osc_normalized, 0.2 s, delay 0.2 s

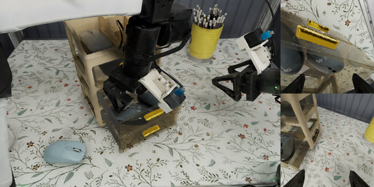R 258 -211 169, 68 60 -42, 65 -76 -3, 72. L 194 38 156, 0 16 -99, -80 59 10, 78. Camera -133 30 497, 71 -3 -70, -4 -100 1

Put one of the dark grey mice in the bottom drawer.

[0.000, 0.000, 0.000, 0.000, 0.000, 0.000, -0.63, -0.003, -0.003, -0.056, -0.033, 0.029, 0.000, -0.78]
